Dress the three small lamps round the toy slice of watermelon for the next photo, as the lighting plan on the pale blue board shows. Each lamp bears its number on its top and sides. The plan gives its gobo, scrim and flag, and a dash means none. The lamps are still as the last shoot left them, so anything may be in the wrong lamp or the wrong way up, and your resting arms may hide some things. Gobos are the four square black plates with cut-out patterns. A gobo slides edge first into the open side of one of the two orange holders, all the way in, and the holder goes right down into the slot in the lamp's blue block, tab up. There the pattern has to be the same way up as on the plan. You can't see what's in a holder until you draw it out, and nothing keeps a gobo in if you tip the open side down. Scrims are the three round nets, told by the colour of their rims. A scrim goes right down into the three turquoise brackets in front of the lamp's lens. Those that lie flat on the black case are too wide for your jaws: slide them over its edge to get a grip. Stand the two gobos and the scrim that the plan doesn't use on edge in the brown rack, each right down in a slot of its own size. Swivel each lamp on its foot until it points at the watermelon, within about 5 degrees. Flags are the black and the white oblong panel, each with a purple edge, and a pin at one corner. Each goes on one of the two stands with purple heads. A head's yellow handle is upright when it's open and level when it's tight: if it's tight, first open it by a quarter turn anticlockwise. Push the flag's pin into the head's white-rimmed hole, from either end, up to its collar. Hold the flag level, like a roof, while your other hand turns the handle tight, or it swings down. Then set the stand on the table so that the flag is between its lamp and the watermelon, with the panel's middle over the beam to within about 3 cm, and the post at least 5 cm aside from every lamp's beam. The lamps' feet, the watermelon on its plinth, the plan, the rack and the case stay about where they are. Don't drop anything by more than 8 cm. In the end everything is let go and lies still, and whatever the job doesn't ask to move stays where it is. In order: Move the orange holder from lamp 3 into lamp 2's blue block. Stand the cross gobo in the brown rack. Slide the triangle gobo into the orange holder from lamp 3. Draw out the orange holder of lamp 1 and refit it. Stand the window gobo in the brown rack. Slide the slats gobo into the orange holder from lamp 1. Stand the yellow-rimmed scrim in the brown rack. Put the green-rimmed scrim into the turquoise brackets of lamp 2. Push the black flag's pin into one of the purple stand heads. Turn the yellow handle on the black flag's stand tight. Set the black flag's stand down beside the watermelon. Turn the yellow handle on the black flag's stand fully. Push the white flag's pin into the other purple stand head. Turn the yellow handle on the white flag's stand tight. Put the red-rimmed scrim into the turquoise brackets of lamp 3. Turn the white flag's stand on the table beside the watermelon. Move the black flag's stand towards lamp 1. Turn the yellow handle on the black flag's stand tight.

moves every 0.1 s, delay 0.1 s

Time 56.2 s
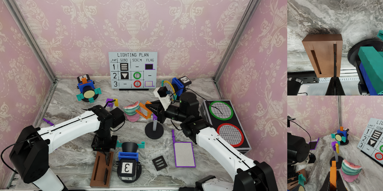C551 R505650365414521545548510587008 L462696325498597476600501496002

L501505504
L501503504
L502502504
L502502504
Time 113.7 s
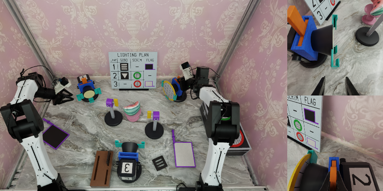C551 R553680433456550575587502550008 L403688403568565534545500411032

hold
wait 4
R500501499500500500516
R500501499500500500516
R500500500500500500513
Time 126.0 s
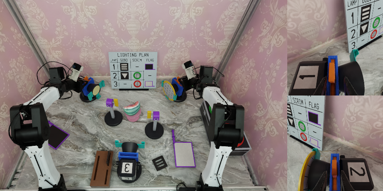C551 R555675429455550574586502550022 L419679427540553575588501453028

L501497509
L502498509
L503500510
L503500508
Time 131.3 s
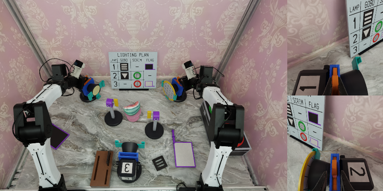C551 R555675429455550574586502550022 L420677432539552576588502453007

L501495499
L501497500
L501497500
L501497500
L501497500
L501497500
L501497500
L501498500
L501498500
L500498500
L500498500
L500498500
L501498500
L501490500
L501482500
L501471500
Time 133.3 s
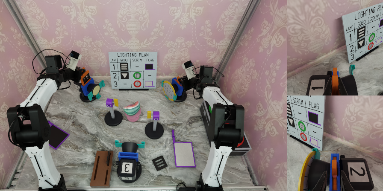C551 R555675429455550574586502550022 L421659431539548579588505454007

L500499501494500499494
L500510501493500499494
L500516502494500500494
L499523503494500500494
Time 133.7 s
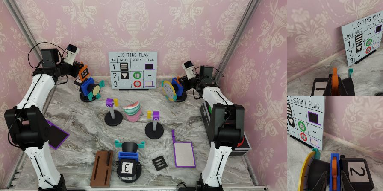C551 R555675429455550574586502550022 L421651431539547579588505454007

L499524504494500500494
L499522505495500500494
L499521505496500500494
L498520506496500500494
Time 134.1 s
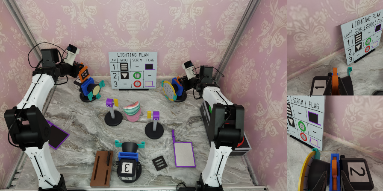C551 R555675429455550574586502550022 L421652430539549578588504454007

L499520506496500500494
L499519506496500500494
L499518504497500500494
L499511502
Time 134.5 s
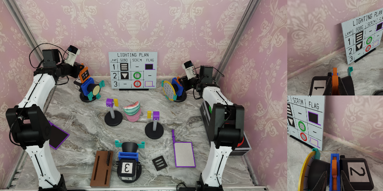C551 R555675429455550574586502550022 L421655431539550577588503453007

L500503500
hold
hold
R496493495500498499500 L506494497501502499494
R492485490499496498500 L512487494503504499494
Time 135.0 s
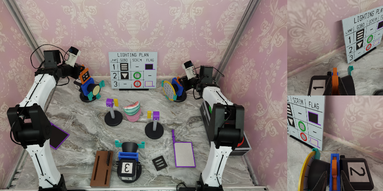C551 R555675429455550574586503550022 L421657431539551576588502453007

R484476482499491497500 L524483488505508497494
R478464476500487496500 L535480482507512495494
R474454475502485496500 L539476479509513495494
R467449472504482496500 L542467477513515494494
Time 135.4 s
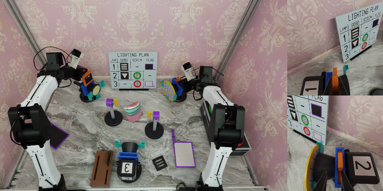C551 R554675425453556568584505554022 L426660429545551573586499448007

R465453468503480496500 L542462475515515493494
R467463467502480497500 L538464476514515493494
R467468464501480497500 L539468474513515492494
R467470462501480497500 L540472472513516492494
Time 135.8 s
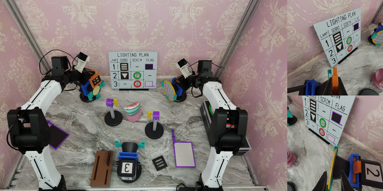C551 R545666418445558560575501566022 L438657422557543570578499437007

R468468462502480498500 L538475470511515491494
R468467461503479499500 L538474468511516491494
R469468460503479500500 L537473466511516491494
R470470459503480500500 L536474464511515491494
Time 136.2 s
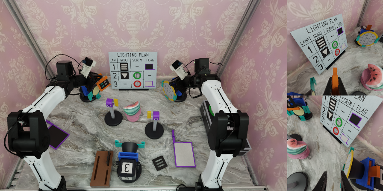C551 R537662409438560550563501578022 L449657414570535563567498426007

R469472458503479500500 L536475462510516491494
R470473456503479501500 L535476460510516491494
R471473457503479502500 L532477461509515491494
R472475456503480503500 L531479459508515491494
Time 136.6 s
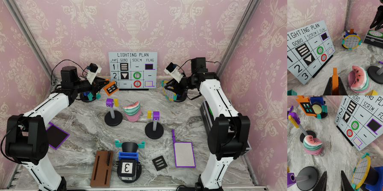C551 R530659399431561538549501587022 L459657404580527553556497417007

R472476455503479503500 L529479457508514491494
R473478455503480503500 L528480457507514492494
R473481454502479504500 L526480456507514492494
R474483454502479505500 L526482453505515492494
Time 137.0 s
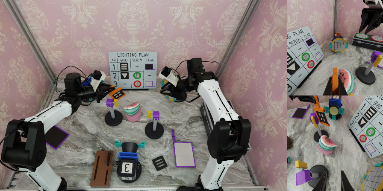C551 R523656389425561526533500594022 L468656394587519545546500411007

R475485454502480506500 L527487448502516492494
R475488453501480506500 L525488446500516493494
R475491451501480507500 L522489447499514493494
R476494452500480507500 L518490451500512494494
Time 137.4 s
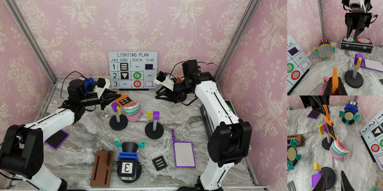C551 R516654379420559514516498599022 L477655380594512532532501405007

R477498453499481507500 L515488455501510494494
R479499457499482507500 L514490457500510494494
R481500460499484507500 L511490463501508495494
R484498465500487507500 L509488469502506495494
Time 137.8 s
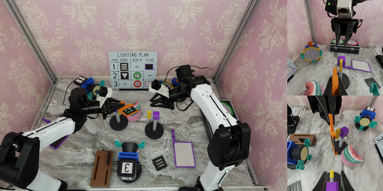C551 R510656369417556501500499600022 L482654367597508522522499402007

R488495471500490507500 L506488477502504496494
R489494476500491506500 L505488481502503496494
R489493480501493506500 L503490484501502497494
R489496481500493506500 L503491484501502497494
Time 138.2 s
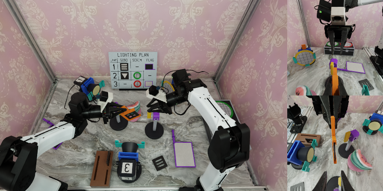C551 R506658363416554495493499600022 L484653360598505517517500402007

R489496481499494505500 L503491485
R490495483500494505500 L503491486
R490495483500495505500 L502492487500501498494
R491495483499495505500 L502492488
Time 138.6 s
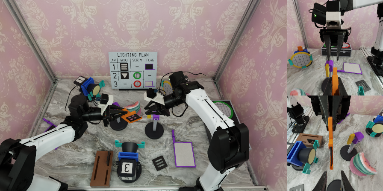C551 R504659361416553492489498599022 L486652356599504515515500401007

R493494484499495505500 L501494491
R495492486499496505500 L500494493
R496492487498497504500 L499495496
R497492487498497504500 L499495498
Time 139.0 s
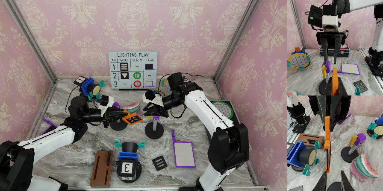C551 R503660360415553491487497599022 L486652354599503513513500401007

R497491487498497504500 L499495498
R497491487498497504500 L499495498
R498492488498497503500 L499496499
R499495491498498502500 L500497500
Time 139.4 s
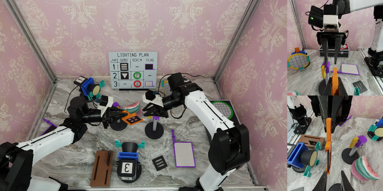C551 R502659359414551490486497599022 L486651353599503513513500401007

R500499495
R500501497
R500502499
hold
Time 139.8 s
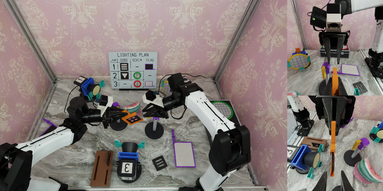C551 R502658357414549488485498599022 L486651353599503515515500401007

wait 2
R493505499499502500500
R487510497498503501500
R481512497498503502500
R478510503500504502500
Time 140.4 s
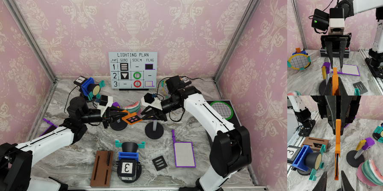C551 R500660354414549486484501599022 L486651354599503515515500401007

R480507508501505502500
R481505509502504501500
R484503507503502501500 L501496499
R486502505 L503495497503502498494
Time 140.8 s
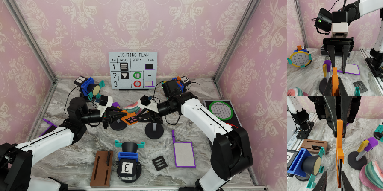C551 R496663354413547488488502599022 L485652354599504517517498401007

R490503504502500500487 L503495497503502498494
R497503508501503499487 L499497500
R500503509500503499493 L498501502
R500504508500503499500 L498502504
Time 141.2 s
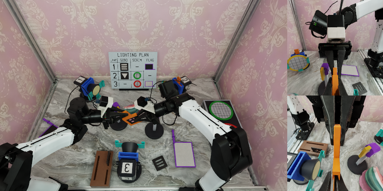C551 R493663353412546487485500599009 L487650352599501513513501401007

R500504508500503499500 L499503504
R500504507 L499503503
R501505505 L499504502
R501505503 L499503502
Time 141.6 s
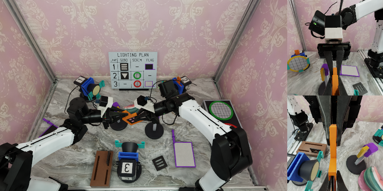C551 R492662354412546489487499599009 L487650352599501513513502401007

R501504502 L500503502
R500503501 L500503502
L500503502
R500500500500500500491 L500503502
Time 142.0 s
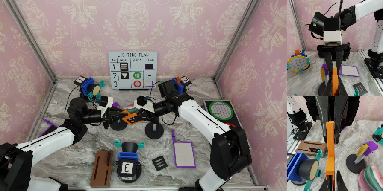C551 R493664355412547489488500599009 L487650352599501514513501401007

R500499500500500500491 L500503501
L500503500
L500503500
L500503500
L500503500
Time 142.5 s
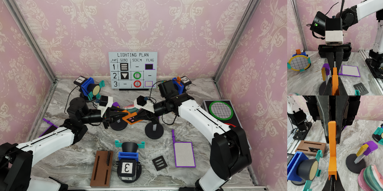C551 R493664355412547489488500599003 L487650353599501515515501401007

hold
R506496501
R512494502
R519489502
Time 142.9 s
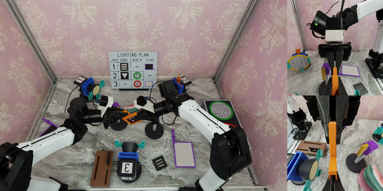C551 R493664355413547489488501599003 L487650353599502515515500401007

R524484503
R526481503 L500498499
R526482502 L500498498
R523484501 L500498498
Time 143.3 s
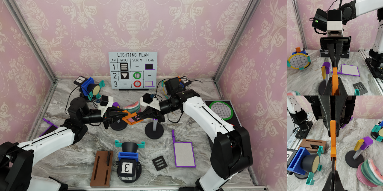C551 R500661356413548490489501599003 L486651354599502515515499401007

R517487500 L500498497
R513489499 L500498497
R511490499 L500498497
R511490499 L500498498
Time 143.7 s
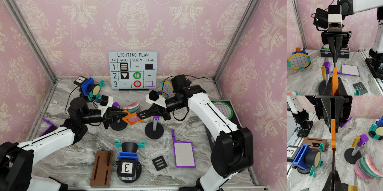C551 R505658357413548490489501599003 L486651354599502515515499401007

R510490500 L500498498
R509489499 L500498499
R508488499 L500498500
R507488498 L500498500
